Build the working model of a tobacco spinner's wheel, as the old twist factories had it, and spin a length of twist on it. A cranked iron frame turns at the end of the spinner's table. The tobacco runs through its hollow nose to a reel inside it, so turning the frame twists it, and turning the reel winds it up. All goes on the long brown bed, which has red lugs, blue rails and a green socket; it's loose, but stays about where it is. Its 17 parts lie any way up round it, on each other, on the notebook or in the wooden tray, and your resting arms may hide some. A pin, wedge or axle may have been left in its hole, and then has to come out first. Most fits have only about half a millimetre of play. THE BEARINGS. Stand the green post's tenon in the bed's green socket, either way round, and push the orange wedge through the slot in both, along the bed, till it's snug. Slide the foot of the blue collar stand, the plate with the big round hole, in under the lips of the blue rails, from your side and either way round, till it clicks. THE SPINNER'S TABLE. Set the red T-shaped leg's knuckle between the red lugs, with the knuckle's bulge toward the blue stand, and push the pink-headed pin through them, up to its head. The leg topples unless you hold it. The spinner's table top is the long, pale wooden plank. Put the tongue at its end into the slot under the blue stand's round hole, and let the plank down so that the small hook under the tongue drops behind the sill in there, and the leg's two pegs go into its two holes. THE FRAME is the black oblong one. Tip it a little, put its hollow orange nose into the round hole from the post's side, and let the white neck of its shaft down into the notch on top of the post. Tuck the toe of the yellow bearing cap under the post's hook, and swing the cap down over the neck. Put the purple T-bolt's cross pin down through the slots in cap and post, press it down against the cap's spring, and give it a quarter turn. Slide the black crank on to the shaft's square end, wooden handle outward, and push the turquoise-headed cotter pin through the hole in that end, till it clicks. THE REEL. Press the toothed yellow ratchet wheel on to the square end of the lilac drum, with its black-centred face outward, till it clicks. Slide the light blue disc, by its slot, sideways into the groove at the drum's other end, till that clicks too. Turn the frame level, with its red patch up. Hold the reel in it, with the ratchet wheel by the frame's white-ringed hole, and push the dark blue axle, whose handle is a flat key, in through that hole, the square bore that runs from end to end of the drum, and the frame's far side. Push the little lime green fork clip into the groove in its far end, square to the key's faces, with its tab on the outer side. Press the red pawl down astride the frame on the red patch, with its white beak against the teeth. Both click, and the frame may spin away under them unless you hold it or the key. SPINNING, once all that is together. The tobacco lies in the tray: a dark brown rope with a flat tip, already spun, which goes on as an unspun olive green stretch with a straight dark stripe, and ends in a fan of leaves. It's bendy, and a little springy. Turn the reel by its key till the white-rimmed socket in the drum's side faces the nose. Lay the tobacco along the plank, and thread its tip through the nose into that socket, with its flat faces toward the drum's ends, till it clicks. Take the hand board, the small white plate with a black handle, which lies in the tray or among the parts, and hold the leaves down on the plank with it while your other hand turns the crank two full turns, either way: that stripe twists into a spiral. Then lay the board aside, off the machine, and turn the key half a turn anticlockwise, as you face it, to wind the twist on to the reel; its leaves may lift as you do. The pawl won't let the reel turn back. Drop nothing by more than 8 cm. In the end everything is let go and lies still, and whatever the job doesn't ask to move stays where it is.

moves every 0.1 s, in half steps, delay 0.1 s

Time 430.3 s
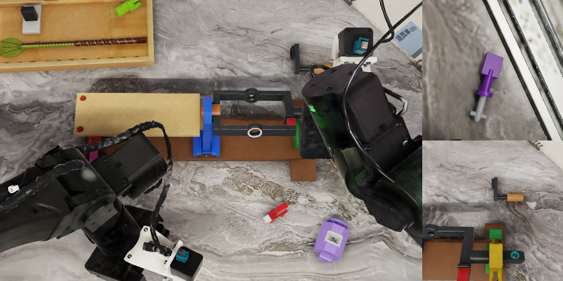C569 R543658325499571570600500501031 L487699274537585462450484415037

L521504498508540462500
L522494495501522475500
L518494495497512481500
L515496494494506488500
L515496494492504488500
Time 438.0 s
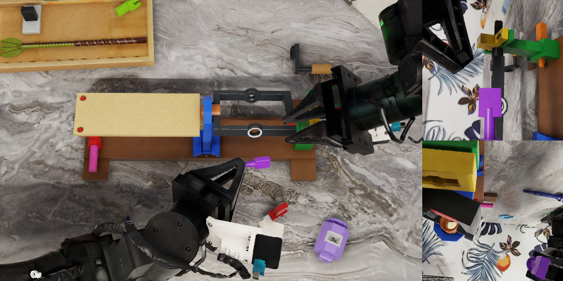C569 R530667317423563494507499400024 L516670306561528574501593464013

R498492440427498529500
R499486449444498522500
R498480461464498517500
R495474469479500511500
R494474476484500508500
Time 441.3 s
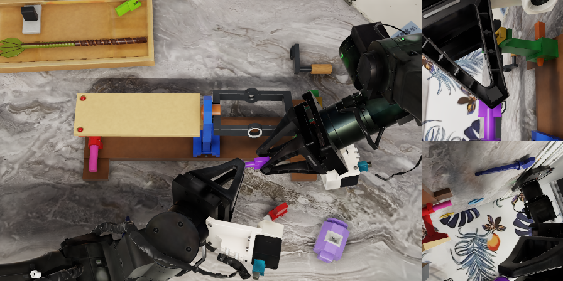C569 R522672308417546470512463408024 L516671306561528574501593464013

R496496493
R496496493
R496494493
R497494495
R499496498
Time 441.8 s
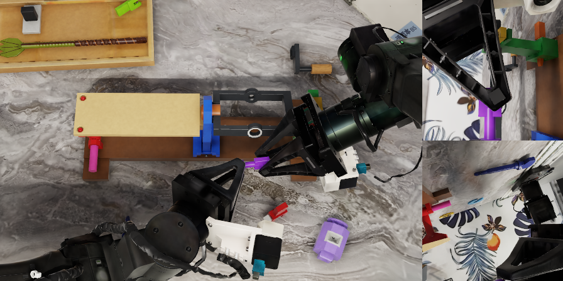C569 R521672307416546470512463408024 L516671306561528574501593464013

hold
hold
hold
R499502498500498500500
R496502497
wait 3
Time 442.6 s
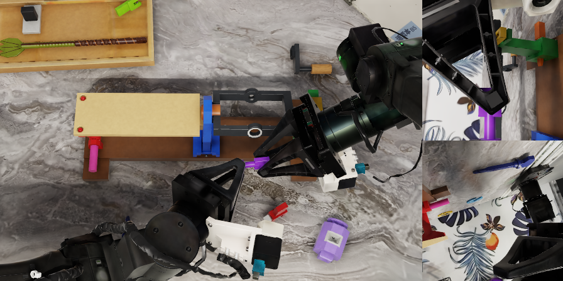C569 R521672307416546470513464408024 L516671306561528574501593464013

hold
hold
R500502500500498500476
R500502500500498500476
R500502500500498500491
R500502500498498501494
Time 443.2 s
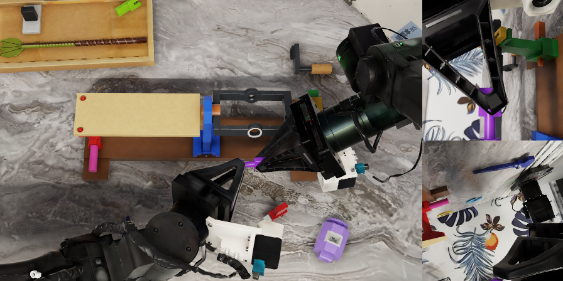C569 R521672307416546470513464408007 L516671306561528574501593464012

R500500500498498501494
R498498496496498502494
R498498496
R498498496
R500498496
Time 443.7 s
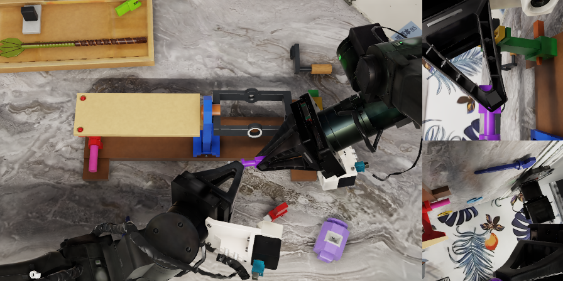C569 R521672308416546470514465407007 L515671305561529574500593464004

R500498496
R498498496
R498498496
R500498496
R500498496
R500498496
R500498496
L503498501500500500524
L503498501500500500524
L503498501500500500518
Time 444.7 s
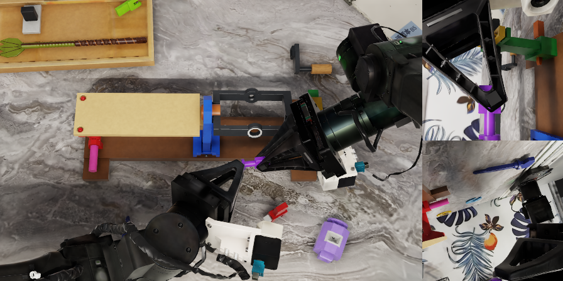C569 R521672307416545469514464408007 L515671305561528574500593464018

R502502508
R505504513505502497494
R505506513506502499494
R504506512506502499494
R501504511506502499494
R502504508
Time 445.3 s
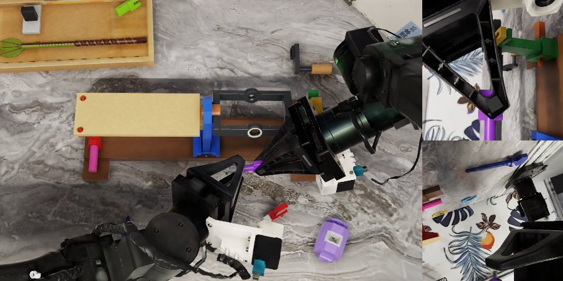C569 R520671306416544468515463409007 L516670305561528574501593464027

R503504505
R504502503
hold
hold
hold
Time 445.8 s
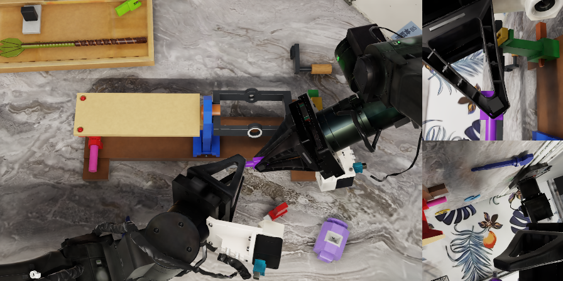C569 R520671307416545469515464408007 L516670305561528574501593464027

hold
hold
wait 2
L488498486
L479494477
L473490469
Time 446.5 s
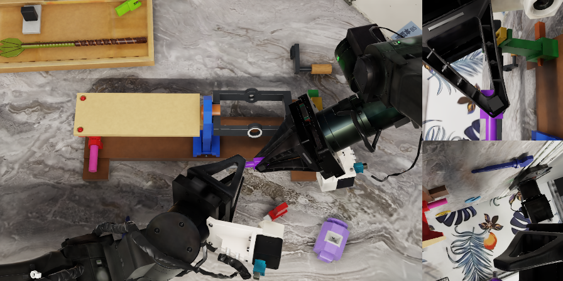C569 R521672307416545469514464408007 L516670305561528574500593464027

L471492474
L469500480
L469508484
L470510482
L470504482
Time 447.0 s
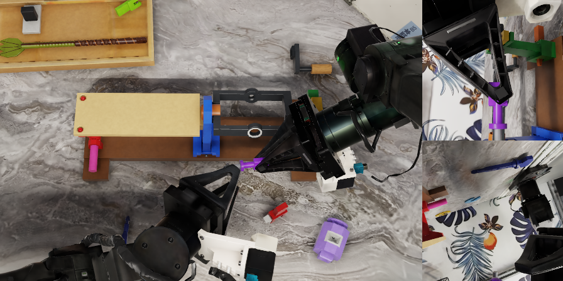C569 R521672307416545469514464408007 L513667301562528573501593464027

L473504482
L471504483
L472506485
L475510490
L479510495
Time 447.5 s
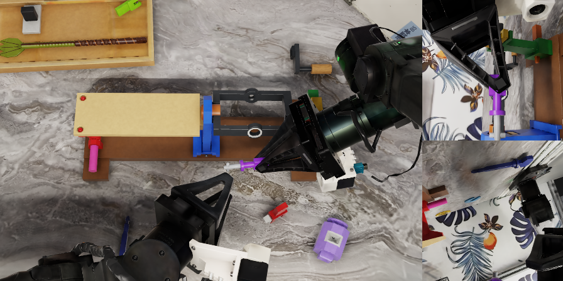C569 R521672307416545469514464408007 L511666298562527573501593464027

L482512496
L485512497
L485510497
L485510497
L487508497
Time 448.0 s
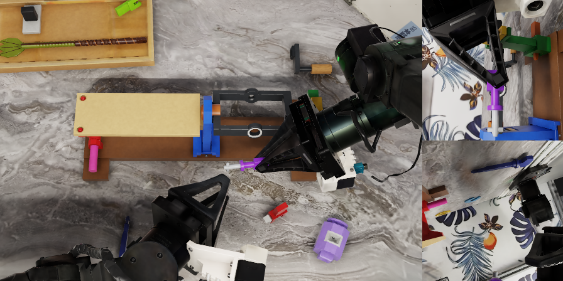C569 R521672307416545469514464408007 L510667298561528574500593464027

L492502497
hold
hold
hold
hold
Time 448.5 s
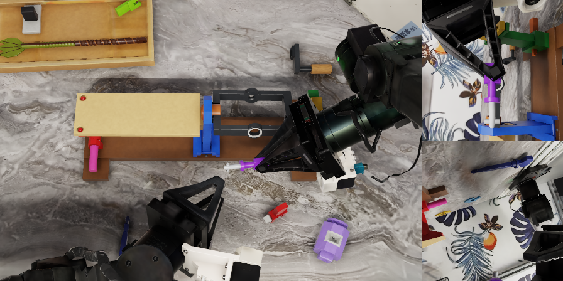C569 R521672307416545469514464408007 L509667297561528574501593464027

hold
R509492500520498499494
R517484498539498498494
R523476502557498498494
R524474508568496497494
R525478514571496497494
R525484519572496497494
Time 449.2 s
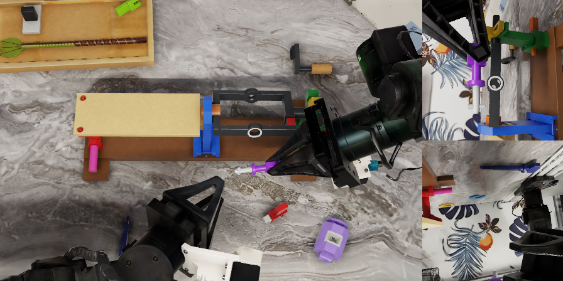C569 R524666304417552481514487402007 L509667297561528574501593464027

R524486521572496497494
R524482526574496496494
R523482531576494495494
R522482534577494496494
R521484536575492493494
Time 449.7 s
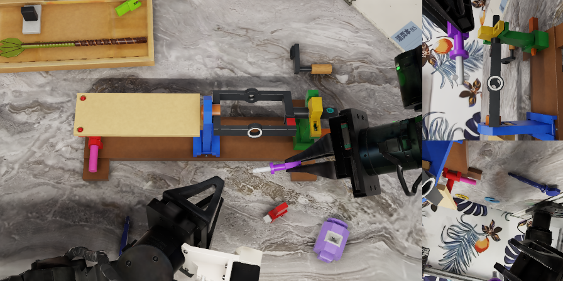C569 R530663304418557502516526405007 L509667297561528574501593464027

R518484540576492490494
R516484544567482477494
R516488544559476465494
R517488545552470453494
R516488544550468448494
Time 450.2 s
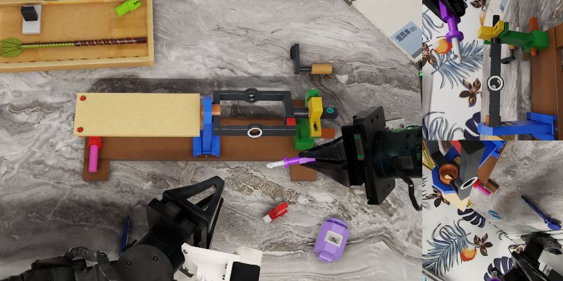C569 R534661307423562516527554420007 L509667297561528574501593464027

R516494539546466445494
R517502538543468444494
R520504539541468443494
R520502544542470442494
R520500548543470444494
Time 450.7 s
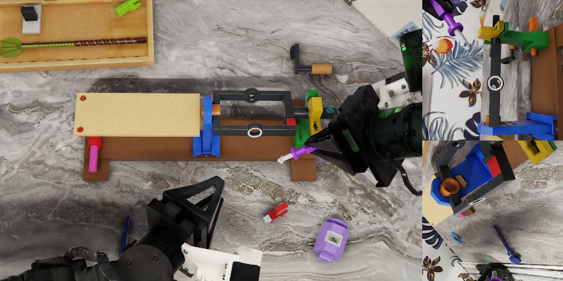C569 R536660310442579517559556442007 L509667297561528574501593464027

R520500553545470443494
R519498555543470444494
R517496559545470443494
R518492561545470443494
R519492562545470443494
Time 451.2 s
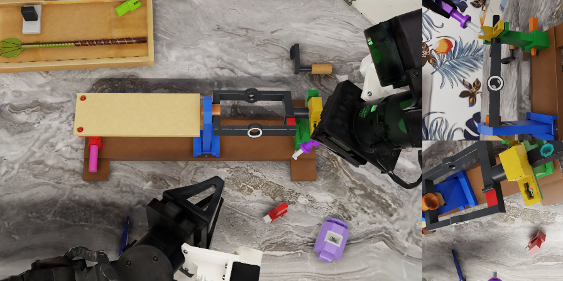C569 R539661314465590524584542467007 L509667297561528574501593464027

R518488565545470443494
R516486566546470445494
R513482570549470446494
R510480571549470446494
R506482564542478458494
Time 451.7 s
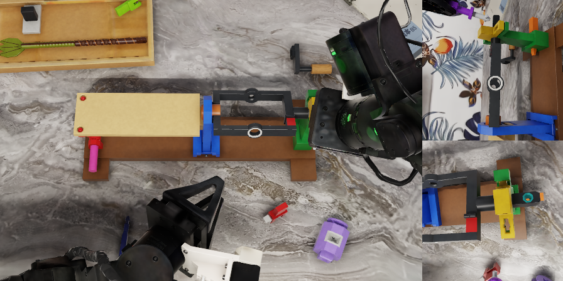C569 R543662318488592537598516492007 L509667297561528574501593464027

R503486555532486470494
R501502546523494484494
R496514540518498491494
R491524534515498494494
R489526535515500499494
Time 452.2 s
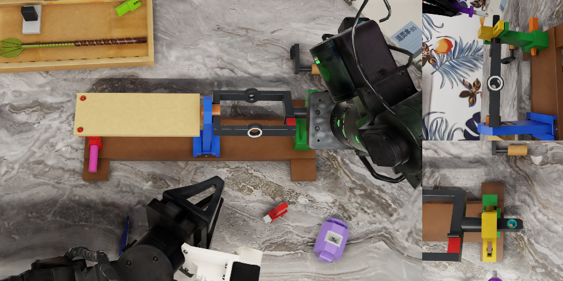C569 R545663322499589545600501501007 L509667297561528574501593464027

R486512534516500501494
R484496535516500501494
R485484537517500502494
R484484535517500502494
R485484532516500501494
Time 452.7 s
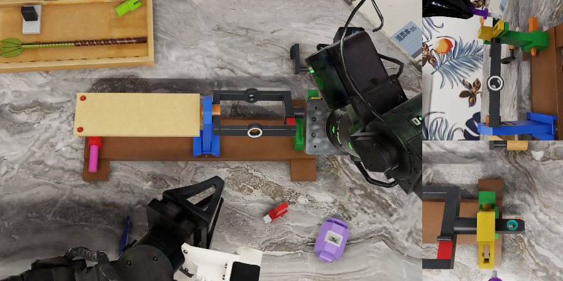C569 R545668322499589545600500501007 L509667297561528574501593464027

R487486531516500501494
R488488529512500501494
R491492522510500502494
R494494514
R496494509
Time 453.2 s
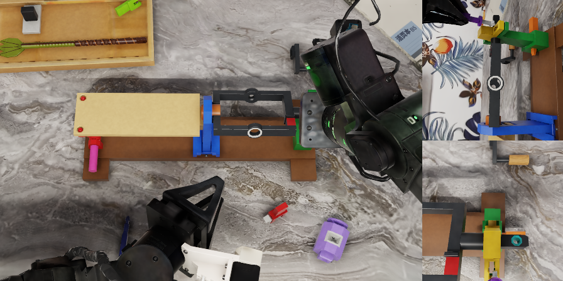C569 R544666325499587550600500501007 L509667297561528574501593464027

R497496504
hold
hold
hold
R499504498500500500505
R498508496
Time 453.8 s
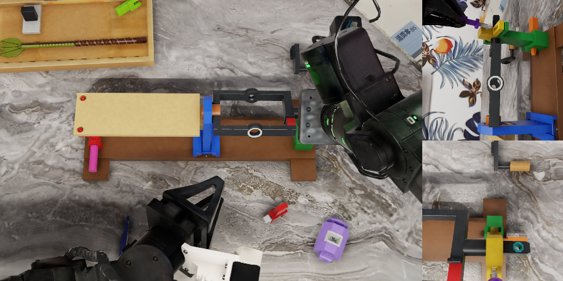C569 R544666326499586552600500502007 L509667297561528574501593464027

R499508498
R501510497
R503512496
R504516495
R504518495
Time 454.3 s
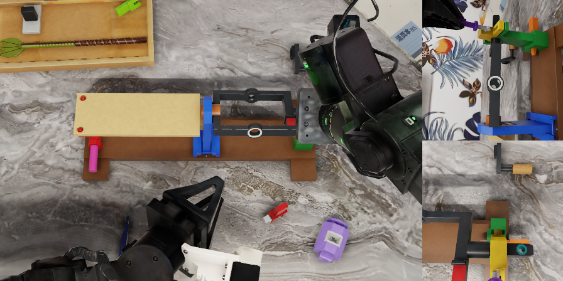C569 R543666327498585553600501502007 L509667297561528574501593464027

R505520493
R505518493
R504516494
R504514495
R504512495
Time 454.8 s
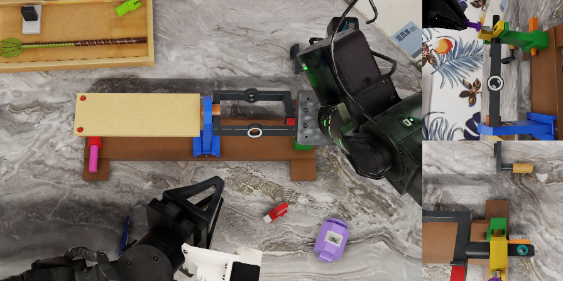C569 R543667327498585553600501502007 L509667297561528574501593464027

R505512493
R505512493
R506510495
R503506496
hold
